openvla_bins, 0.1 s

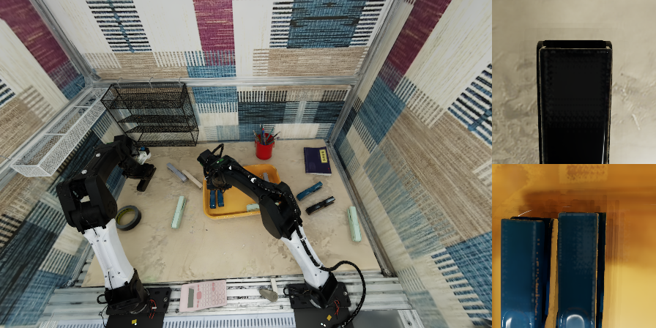R -123 98 848, -16 34 93, 98 -3 18, 32. L -474 61 888, 4 45 89, 99 7 -8, 25. Camera 794, -1 -63 -78

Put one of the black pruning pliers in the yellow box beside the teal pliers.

143 129 117 130 130 129 85 141 129 120 128 134 136 0
